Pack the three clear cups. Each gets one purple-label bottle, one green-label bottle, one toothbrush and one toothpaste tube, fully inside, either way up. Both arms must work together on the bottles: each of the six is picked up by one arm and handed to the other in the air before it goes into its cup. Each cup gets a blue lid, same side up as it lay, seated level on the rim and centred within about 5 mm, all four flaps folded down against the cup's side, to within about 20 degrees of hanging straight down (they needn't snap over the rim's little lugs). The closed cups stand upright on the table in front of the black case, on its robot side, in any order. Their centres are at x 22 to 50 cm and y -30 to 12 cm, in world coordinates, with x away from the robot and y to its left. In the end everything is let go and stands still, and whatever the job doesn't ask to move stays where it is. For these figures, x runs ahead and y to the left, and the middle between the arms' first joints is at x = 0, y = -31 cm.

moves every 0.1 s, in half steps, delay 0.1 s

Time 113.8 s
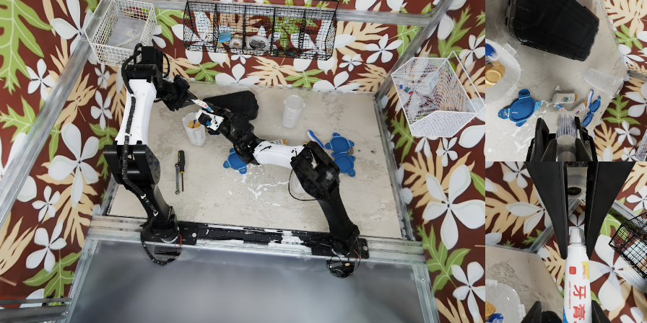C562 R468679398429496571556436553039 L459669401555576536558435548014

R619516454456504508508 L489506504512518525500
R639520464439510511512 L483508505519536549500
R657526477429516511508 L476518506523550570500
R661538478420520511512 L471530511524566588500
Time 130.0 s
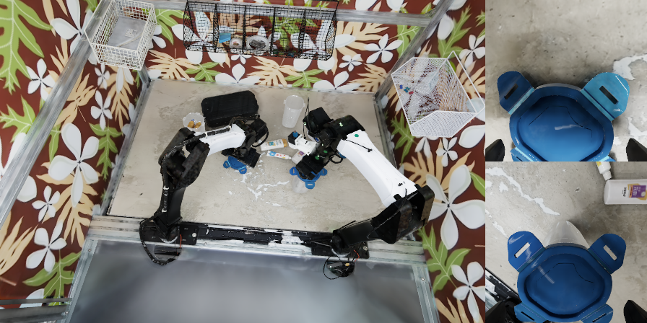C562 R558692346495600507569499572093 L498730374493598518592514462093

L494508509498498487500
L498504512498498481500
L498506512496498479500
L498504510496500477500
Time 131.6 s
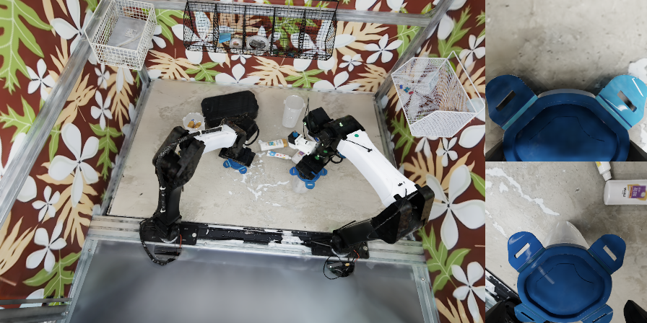C562 R558692346495600507569499572093 L496733375505599513593500463086

L497490495498500502507
L496482491
L488456489495492503500
L482430490495484503500
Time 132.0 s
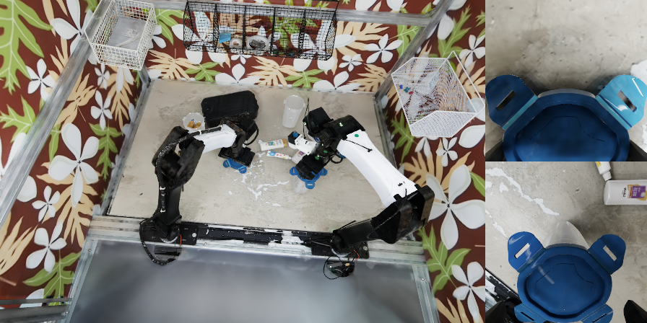C562 R558692347495600507569499572093 L496733375505599513593500463086

L468396496495464503500
L458372504498448502500
L444368505500432502500
L429378498497422506500
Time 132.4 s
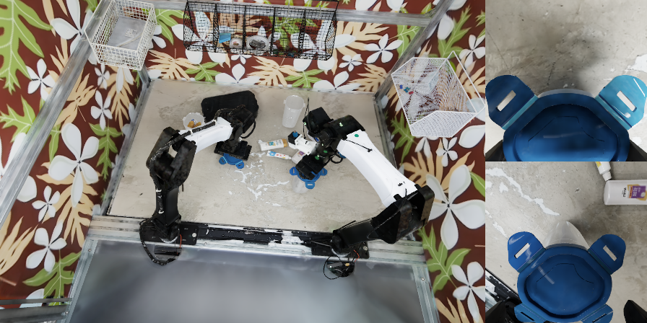C562 R558692347495600507569499572093 L491721375503599511598500478086

L426394492497422507500
L429402490496422509500
L430406493500430508500
L431404497505436507500
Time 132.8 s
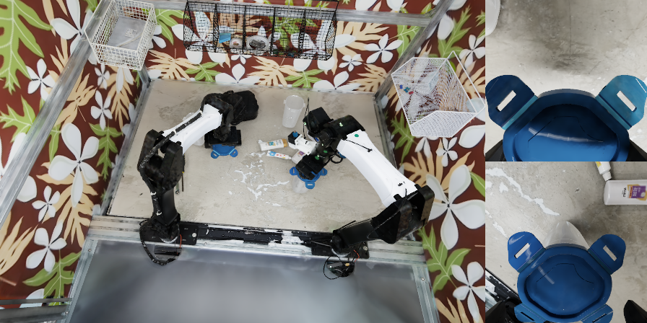C562 R558692347495600507569499572093 L480706377497600509598501519086

L428408504507448505500
L428412513507458503500
L429428521507470503500
L432440526506478501500
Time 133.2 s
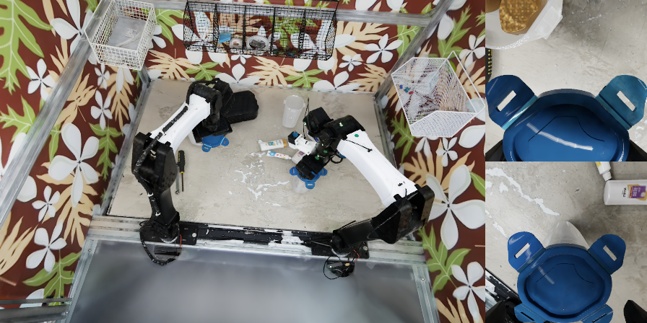C562 R558692347495600507569499572093 L470696381495599511591500542086

L448456518506486501500
L462464515506490501500
L483474505
L494476501
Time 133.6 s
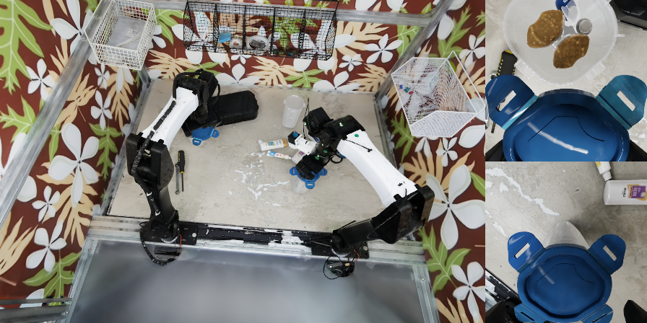C562 R558692347495600507569499572093 L462693384494599512587499549086

L498476500
L498478500
L498478500
L498478500
L498480500
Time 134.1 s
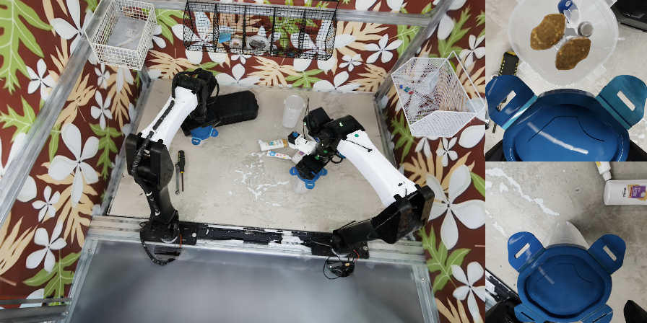C562 R558692347495600507569499572093 L462692385494599512587499549086

L498486498
L499492496
L500496498
L502496498
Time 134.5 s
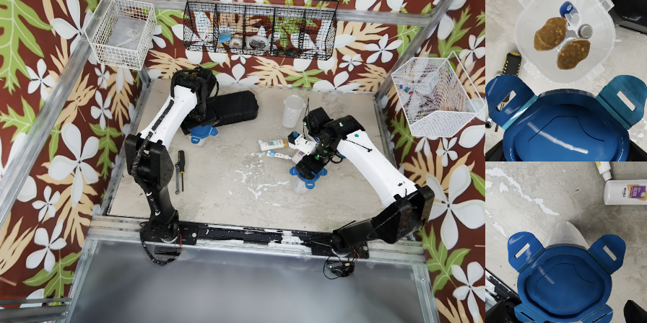C562 R558692347495600507569499572093 L462691384493599513587500549086

L502496500
hold
hold
hold
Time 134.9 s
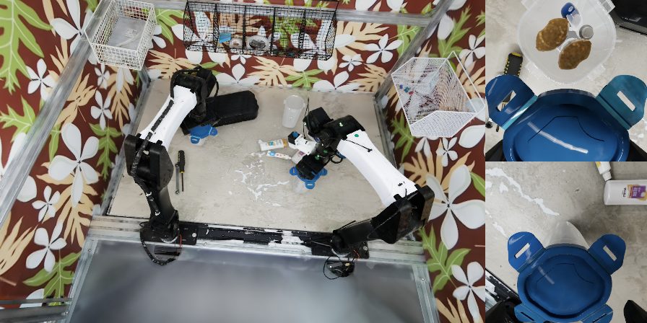C562 R558692347495600507569499572093 L462690385493599513587499549086

hold
L497500507500502500500
L493502517498506500500
L483506535498508500500
L471516554496510499500
L463534566492508500500
L464546570490508500500
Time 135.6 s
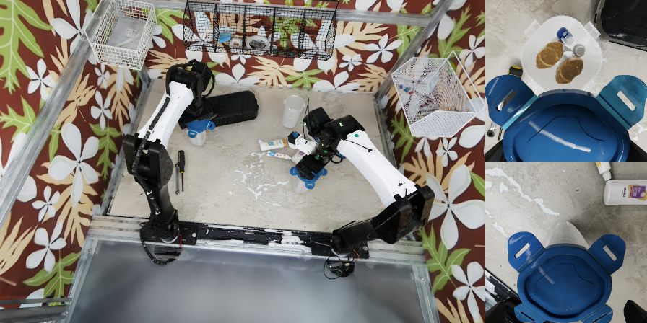C562 R558692347495600507569499572093 L457687392494598517588497547086

L474552558490508498500
L483552546492508498500
L493548527493506497500
L499542518494504497500
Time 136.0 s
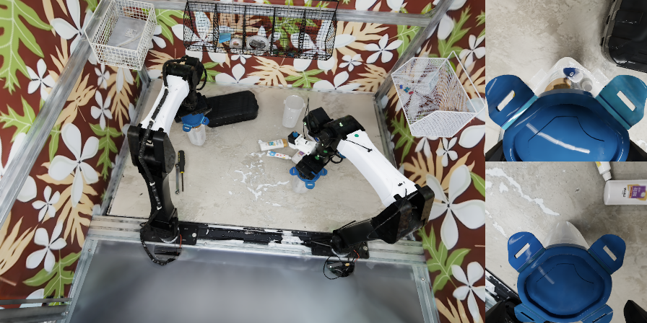C562 R558692347495600507569499572093 L453692398492599515589500545086

L503536515495502495500
L504534511493502497500
L503534507493500497500
L503534507493500497500
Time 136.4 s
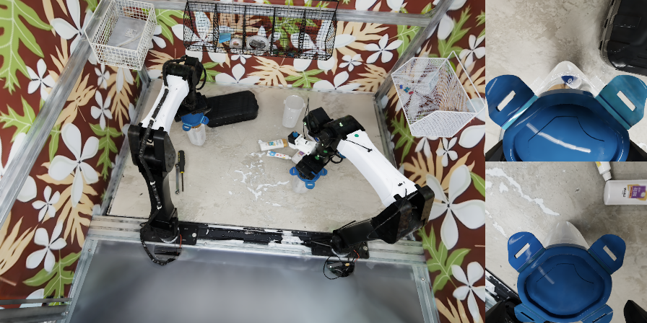C562 R558692347495600507569499572093 L453692399493598516590499544086

L503534505493500497500
L503534505493500497500
L502532502493500497500
L500524500492500498500
L500512500
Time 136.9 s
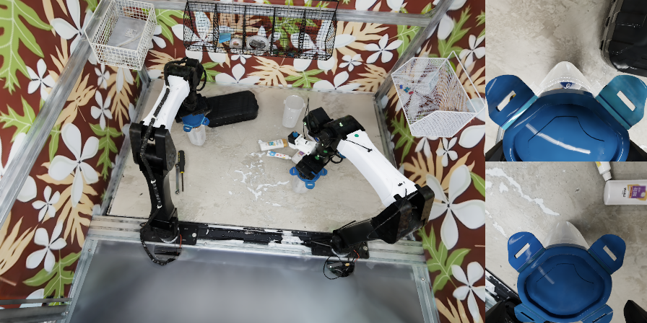C562 R558692347495600507569499572093 L453696400494599513589500545086

hold
L502496500
L500494500
L500494502
L500494502
L500494502
L500494502
L500494502
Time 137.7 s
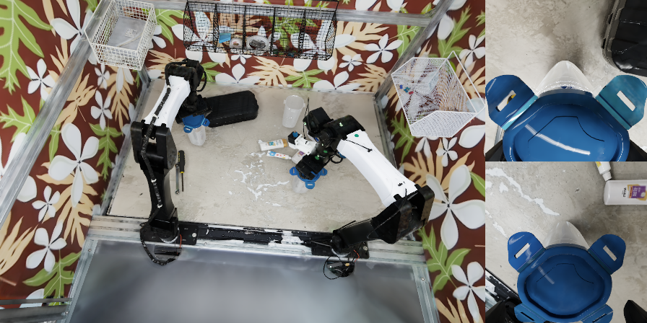C562 R558692347495600507569499572093 L453697400494599512590500545086

L500496500
hold
hold
hold
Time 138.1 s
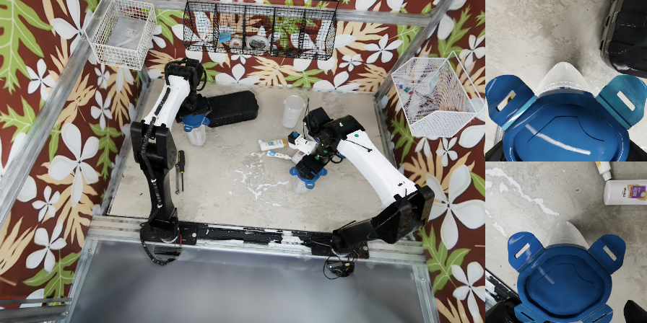C562 R558692347495600507569499572093 L453696401494599513590499545086

R498496500501516504500 L498502498500500500505
R498492500502534509500 L500504500
R498488498502566521500 L498506498
R499484494502590533500 L498508498
R503482493498606544500 L498512498
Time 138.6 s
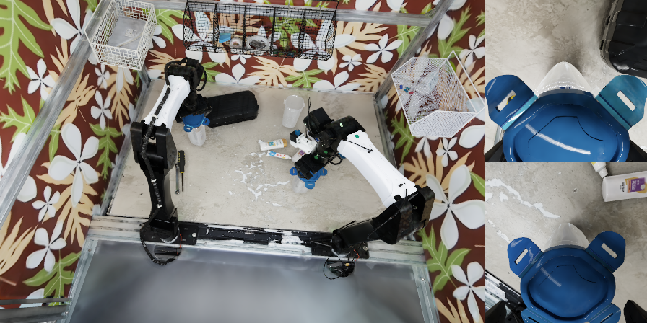C562 R558692346491599507583504555093 L453697400494599512590500545086

R503484494494614550500 L498512498
R501490496492592543500 L498512500
R496494499494568533500 L498510500
R493494503498538522500 L498510500
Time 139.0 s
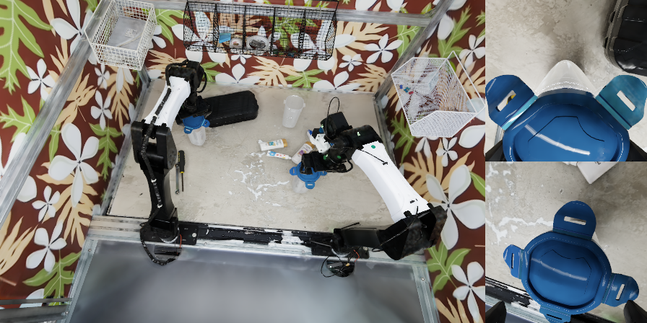C562 R561692344478597511597520514093 L453698400494599511590500545086

R495494503502520513500 L498512500
R497492504503510507500 L498512500
R499492504506506503500 L498514498
R499492504506504503500 L498514500
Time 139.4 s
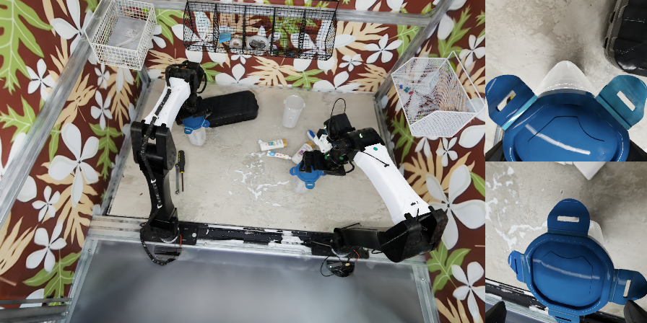C562 R560692343474596511597526502093 L453699400494599512590500544086

R501492504506504503500 L498514500
R501492504506504503500 L498514500500500500514
R502492502 L498514500500500500508
R500496502 L496512497500500500506
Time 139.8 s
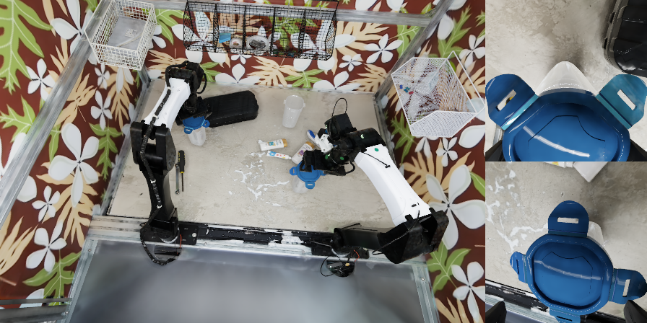C562 R560691344473595514596527501093 L453700400494599512590500544092

L498502498
L499492496500500500500
L499482496
L499466496
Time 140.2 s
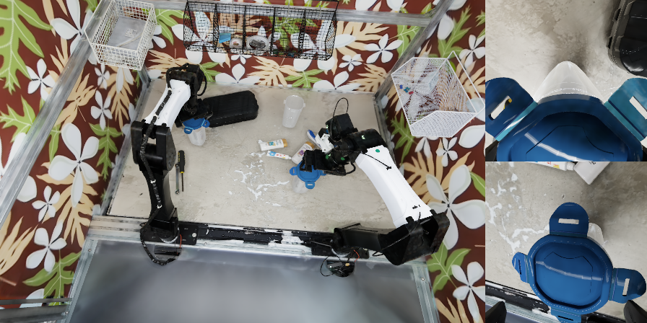C562 R560691344473595514596527501093 L453701399494599511590500544093

L499450496
L500446498
L499452496
L499472494
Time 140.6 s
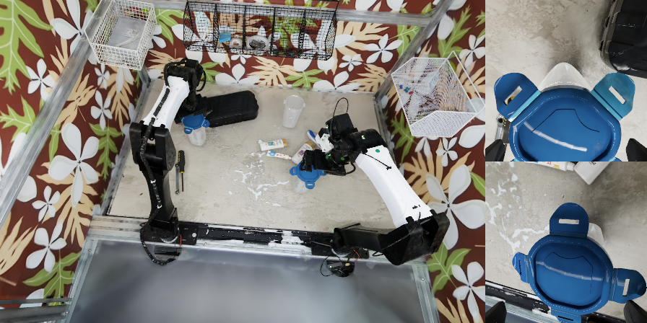C562 R560691344473595514596527501093 L453694401495599515590498544093

L499486494
L499500496
L499506496
L498504498
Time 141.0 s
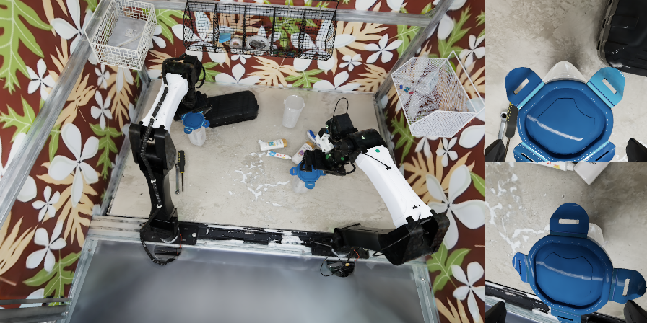C562 R560691344473595514596527501093 L453692400495599514590499544093

L500502498
hold
hold
hold
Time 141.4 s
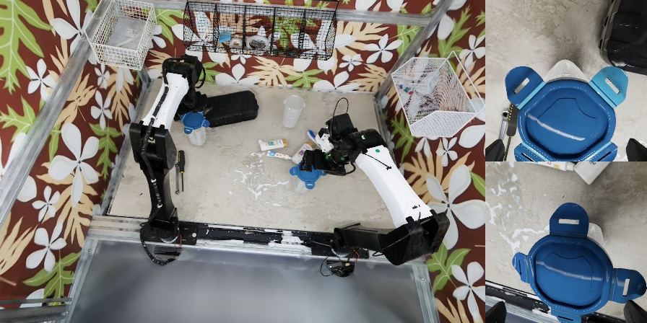C562 R560691344473595514596527501093 L453692400494599513590499544093

hold
hold
hold
hold
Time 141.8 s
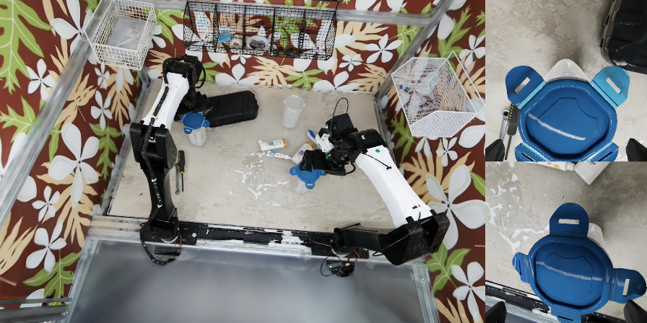C562 R560691344473595514596527501093 L453693400494599512590500544093

R499504504
R498506508500504500500
R500514510
R500522510500506500500
R498526508
R498526508
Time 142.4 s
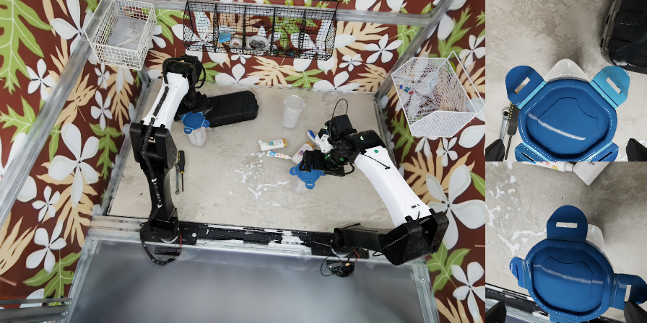C562 R560693344473595515596528499093 L453693400494599512590500544093

R497522507
R497520506503502496500
R497512506501502494500
R499506506502502492500
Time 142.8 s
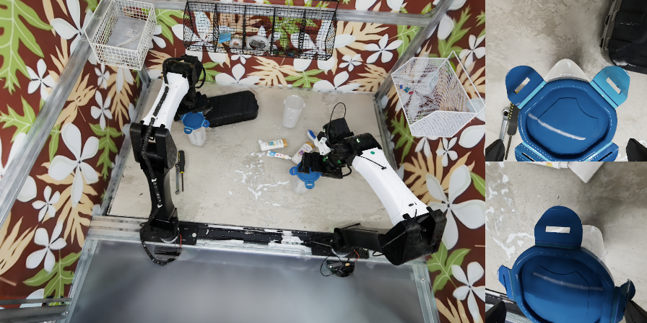C562 R560697345473595514596528497093 L453693400494599512590500544093

R496504509501500486500
R496504511501500482500
R497500516502500480500
R499492518504502480500
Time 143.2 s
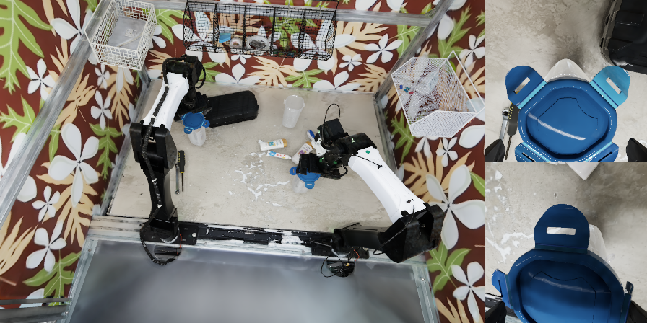C562 R559699344478597512597523497093 L453693400494599512590500544093

R499488518505502483500
R499490514503502482500
R502492511504502480500
R502492509504502480500
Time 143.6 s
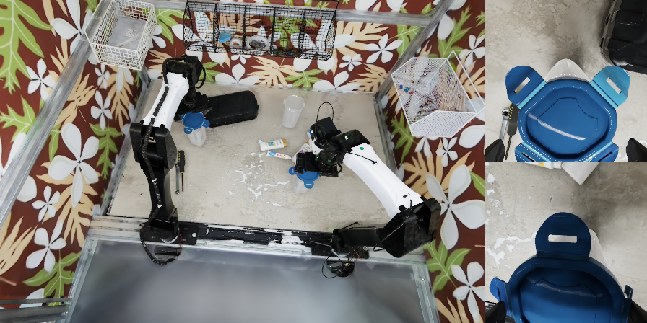C562 R558699346485598513599515497093 L453693400494599512590500544093

R503492507504502480500
R505494505504502480500
R506496503504502480500
R506500501502500480500
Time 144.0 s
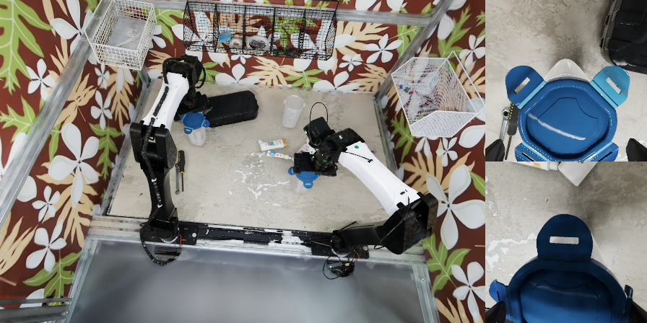C562 R557699346491599514600509497093 L453693400494599512590500544093

R508502500502500480500
R509504498501500482500
R513508498501500484500
R515512499501500486500
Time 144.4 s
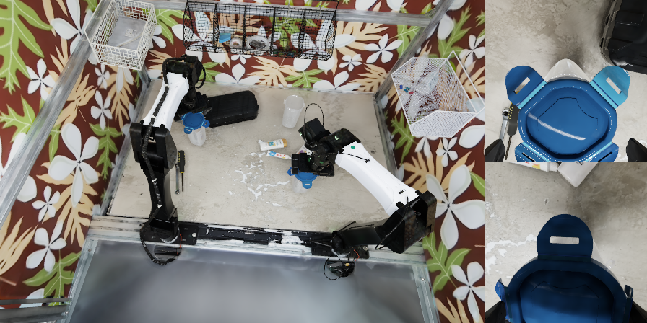C562 R556699346495599515600505498093 L453693400494599512590500544093

R515516499500500488500
R517520497500500488500
R515520497498498489500
R509518498499498494500
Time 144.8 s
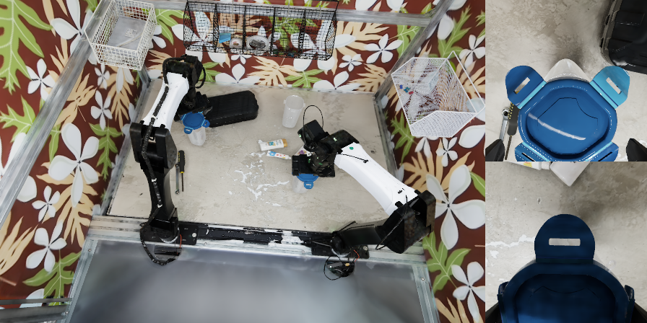C562 R558701345499599515600502497094 L453693400494599512590500544093

R506512503
R504510509
R504506513
R503506517
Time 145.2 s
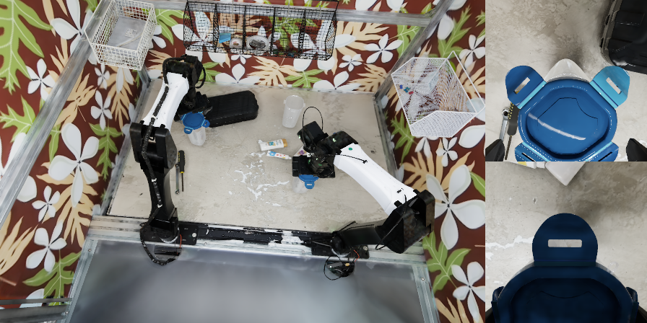C562 R558702345499599515600501497094 L453693400494599512590500544093

R501504516
R501502515
R500502512501498496495
R500504512501498496495
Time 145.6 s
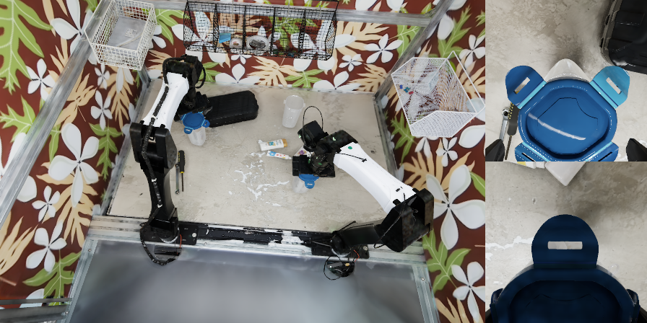C562 R558702346499599514600501497093 L453693400494599512590500544093

R500502512501498496490
R500502512501498496495
R502502511501498496490
R502502509503498496490
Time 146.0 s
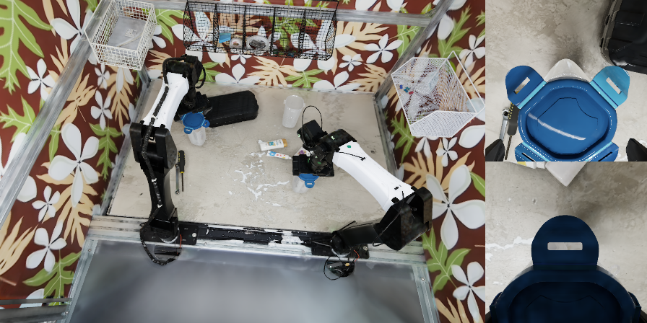C562 R558702346500599513600501498090 L453693400494599512590500544093

R503502507502500498495
R503502507502500498495
R503502507502500498495
R501502506502500498505
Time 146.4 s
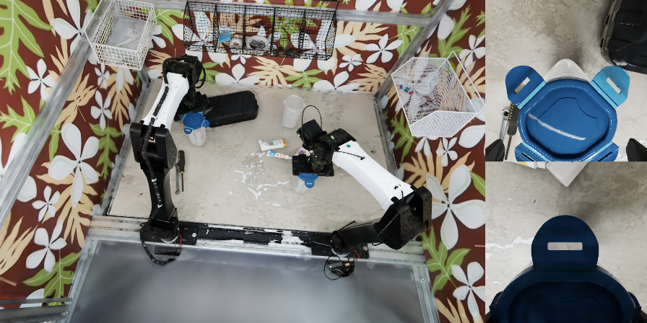C562 R558702346500599513600500499090 L453693400494599512590500544093

R501502506
R501502506
R501502506
R501502506
R501502506
R501502506
R504496503500502498500
R506488499
R507470497499502496500
R507452495
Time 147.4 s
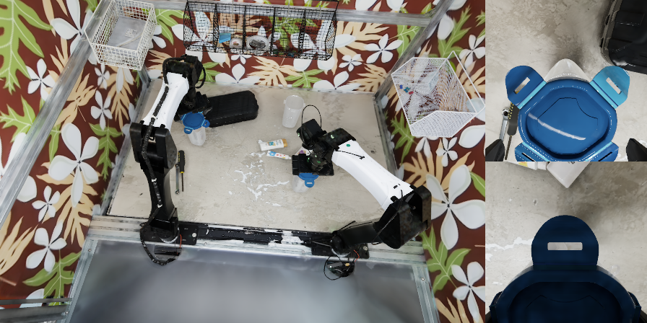C562 R558702347500599513600500499090 L453693400494599512590500544093

R494438499500496498500
R482428501502492500500
R454440505500484502500
R433456511498476500500
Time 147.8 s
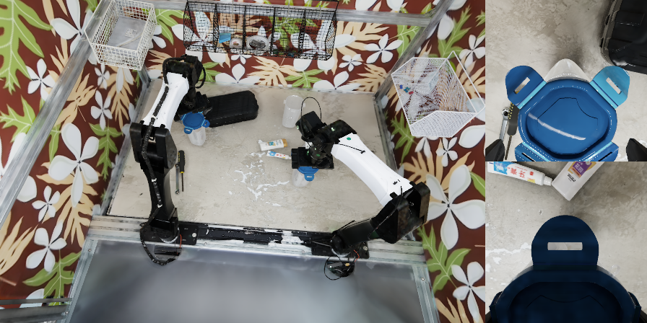C562 R556695351501599515600499500090 L453693400494599512590500544093

R409472509498468502500
R400476511498466502500
R395476506500466502500
R393472506500466502500
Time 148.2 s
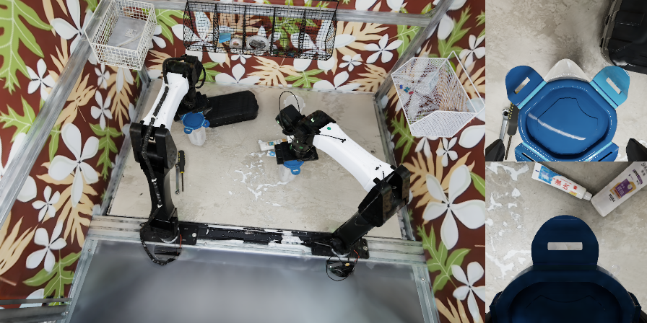C562 R541694356500599514599498516090 L453693400494599512590500544093

R393474497500468502500
R393472494498468502500
R399474486498470502500
R404472481496472499500
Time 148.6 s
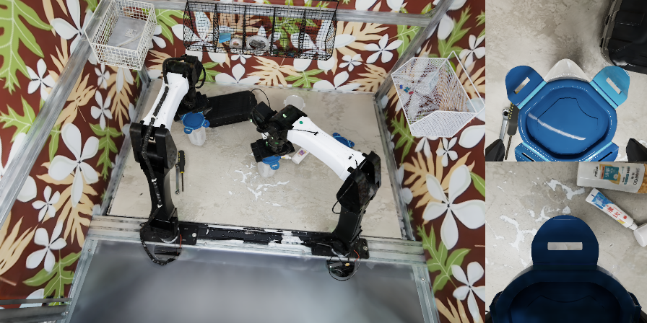C562 R519694360496599515594499534090 L453693400494599512590500544093

R417472478496476499500
R427472478496478501500
R445478477498482502500
R457482479498486502500
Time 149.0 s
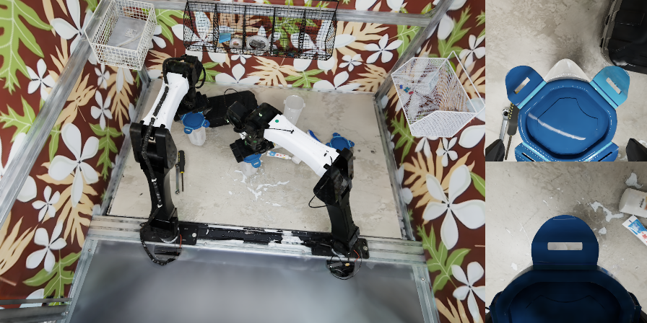C562 R504695361494599515589499545090 L453693400494599512590500544093

R472496478497492504500
R481506480499494504500
R494516480
R496520481
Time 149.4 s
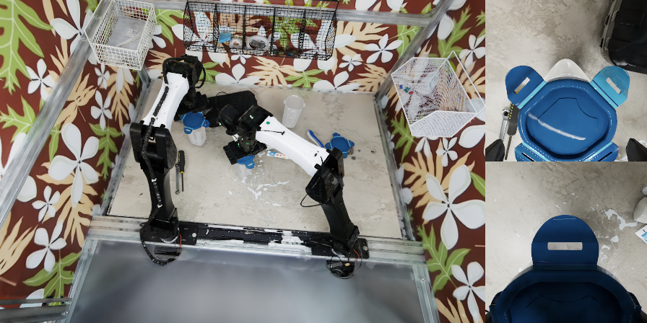C562 R501700360495599513588498548090 L453693400494599512590500544093

R496506481501498506500
R495502483501498506500
R496504481
R496506481498498502500
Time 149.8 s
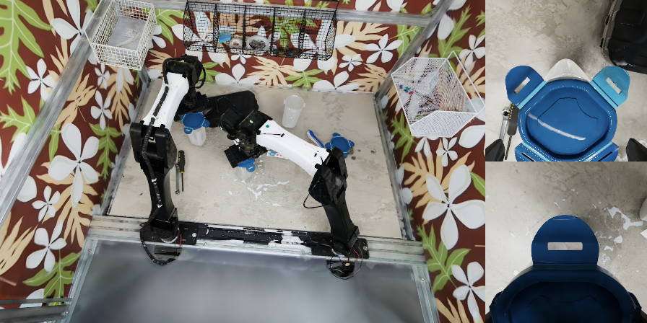C562 R502702360494599514588498548090 L453693400494599512590500544093

R496506481
R495504483
R495504483
R495504483
R496504481
R496504481
R495504483
